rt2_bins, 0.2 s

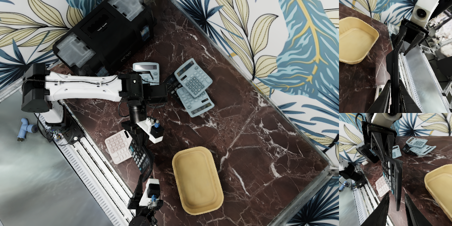R 145 -103 182, 53 71 -46, 67 -68 -29, 32. L 203 -7 194, -50 -72 -48, -81 20 55, 18. Camera 239 -108 923, 14 17 -97, 77 -64 0

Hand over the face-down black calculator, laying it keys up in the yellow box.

0 131 132 125 128 128 128 168 127 128 127 129 128 128 255
